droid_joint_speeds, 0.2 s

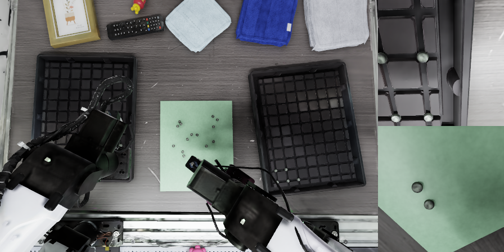R joints 58 94 63 -60 0 3, 147 -75 63, -2 -2 -100, 82 -58 -1, 19. L joints -26 84 56 -63 1 -23, 209 202 77, -3 1 -100, -5 -100 -1, 7. Camera 259 27 609, 7 -1 -100, 1 -100 1

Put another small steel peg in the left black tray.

[0.04, 0.14, -0.11, 0.23, 0.02, -0.21, 0.78, 0.07, 0.05, -0.19, 0.23, 0.00, -0.07, 1.00]
